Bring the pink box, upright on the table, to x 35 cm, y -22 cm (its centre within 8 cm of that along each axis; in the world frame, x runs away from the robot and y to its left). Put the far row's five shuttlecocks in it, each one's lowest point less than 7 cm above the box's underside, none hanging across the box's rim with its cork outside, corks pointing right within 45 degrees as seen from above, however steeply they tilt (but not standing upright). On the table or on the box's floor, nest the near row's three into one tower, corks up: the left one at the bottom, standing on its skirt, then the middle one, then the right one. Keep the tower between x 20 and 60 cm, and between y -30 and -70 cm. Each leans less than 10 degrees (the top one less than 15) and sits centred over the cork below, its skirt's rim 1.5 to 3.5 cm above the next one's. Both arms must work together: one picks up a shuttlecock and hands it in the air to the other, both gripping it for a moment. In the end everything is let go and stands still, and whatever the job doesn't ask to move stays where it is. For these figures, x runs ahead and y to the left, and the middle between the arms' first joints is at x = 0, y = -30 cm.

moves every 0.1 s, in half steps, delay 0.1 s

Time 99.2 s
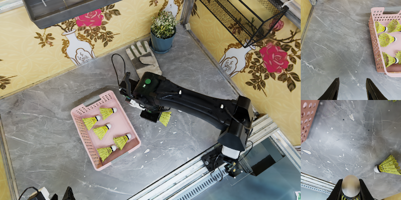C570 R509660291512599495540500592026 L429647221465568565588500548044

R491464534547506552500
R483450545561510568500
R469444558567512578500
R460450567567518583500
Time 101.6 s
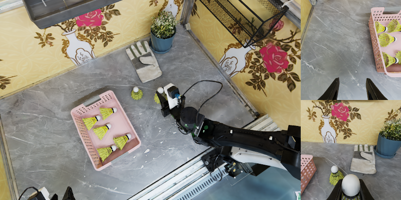C570 R513647314444517581582499557026 L429647221465568565588500548044

hold
R497502496
R497504496
R497502496
R498502499
R498502499
R498502499
R498502499
R498502499
R477502510503500499500
R453502521505498503500
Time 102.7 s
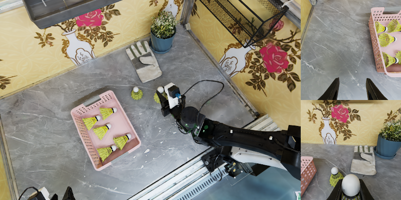C570 R513647314444517581582500557026 L429647221465568565588500548044

R429496533511498506500
R417476538516496513500
R412462539520496517500
R436456527518496518500
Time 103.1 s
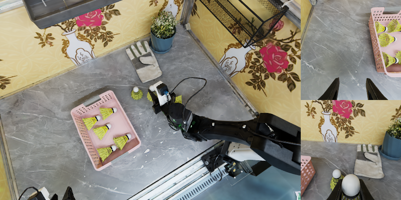C570 R503652319444518581582498557026 L429647221465568565588500548045

R439460527518498516500
R433466528518498516500
R422472533519498515500
R439492527517498511500
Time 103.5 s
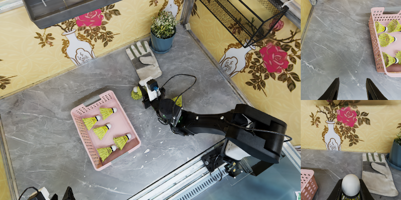C570 R492650324442509581581500558026 L429647221465568565588500548045

R458502516515498510500
R477514506511498508500
R486522502510498507500
R493530501508500506500
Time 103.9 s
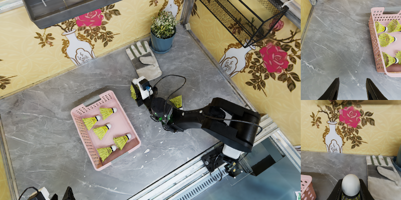C570 R486655327441505581581499559026 L429647221465568565588500548045

R494534499508500506500
R496534498507500504500
R498528499507500504500
R497516496508500506500
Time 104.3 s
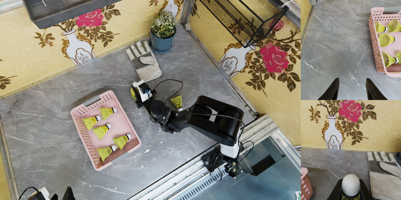C570 R485663327441505581581499559026 L429647221465568565588500548045

R497512496508500506500
R499510497507500504500
R499508497505500503500
R497502496505500503500
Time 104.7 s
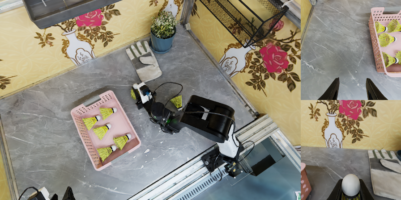C570 R485666327441503581581500559026 L429647221465568565588500548045

R496506498
R496510498
R496512498
R496506498
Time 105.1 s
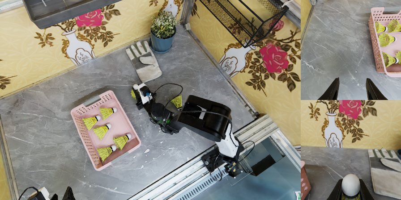C570 R485668327441502581581500559026 L429647221465568565588500548045

R496504498
R496504498
R496504498
R498504499503500499520
